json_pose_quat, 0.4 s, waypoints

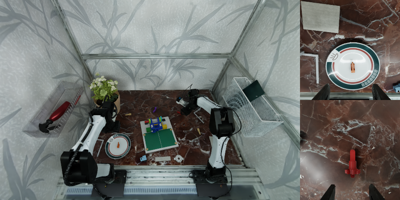R 457 -219 57, 24 26 -94, 73 -68 0, 47. L 244 296 153, 14 -1 -99, 1 -100 1, 59. Camera -125 54 902, 64 0 -77, 0 -100 -1
{"right": {"position": [0.457, -0.219, 0.057], "rotation": [0.071, -0.902, -0.394, -0.163], "gripper": 0.047}, "left": {"position": [0.244, 0.296, 0.153], "rotation": [0.003, 0.998, 0.003, 0.068], "gripper": 0.059}}

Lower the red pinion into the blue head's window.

{"right": {"position": [0.467, -0.210, 0.021], "rotation": [0.069, -0.901, -0.394, -0.168]}, "left": {"rotation": [0.004, 0.998, 0.003, 0.068]}}
